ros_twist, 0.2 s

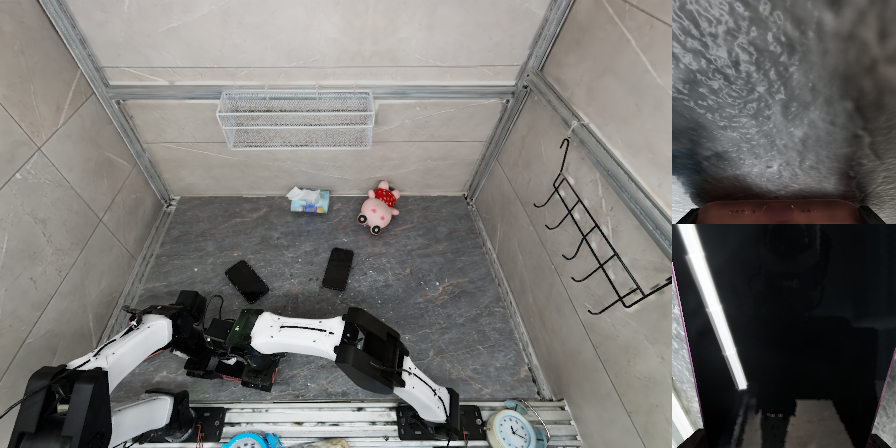R 113 107 43, -1 -1 -100, 98 -20 -1, 71. L 139 231 17, -8 -37 -93, 98 -19 -1, 74. Camera -117 -57 888, 64 -1 -77, -1 -100 0

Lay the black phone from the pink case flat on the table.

right_twist: {linear: {x: -0.006, y: -0.034, z: 0.009}, angular: {x: 0.00, y: 0.00, z: 0.00}}
right_gripper: {position: 0.055}
left_twist: {linear: {x: 0.000, y: 0.000, z: 0.000}, angular: {x: 0.00, y: 0.00, z: 0.00}}
left_gripper: {position: 0.091}
